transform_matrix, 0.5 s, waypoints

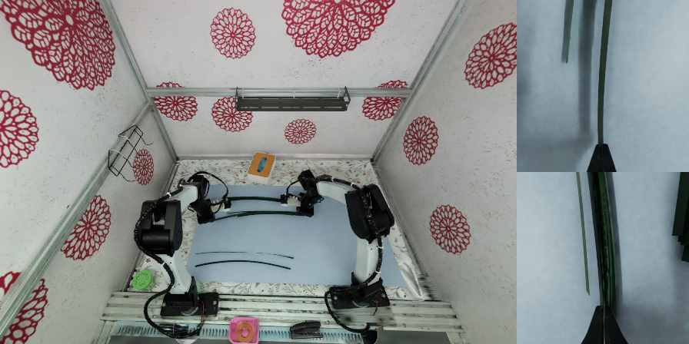R 348 -142 24, 4 25 -97, 98 -20 -1, 0. L 326 261 34, 3 -15 -99, -96 -26 2, 0. Camera -155 46 901, 66 -1 -75, -4 -100 -2
right matrix: 0.192 0.981 0.038 0.348 0.948 -0.196 0.251 -0.142 0.253 -0.012 -0.967 0.024; gripper: 0.000
left matrix: 0.262 -0.965 0.026 0.326 -0.952 -0.263 -0.155 0.261 0.156 0.015 -0.988 0.034; gripper: 0.000

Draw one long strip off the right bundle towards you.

right matrix: 0.192 0.981 0.038 0.348 0.948 -0.195 0.250 -0.142 0.252 -0.012 -0.968 0.025
left matrix: 0.166 -0.986 0.017 0.226 -0.974 -0.166 -0.154 0.291 0.155 0.009 -0.988 0.047
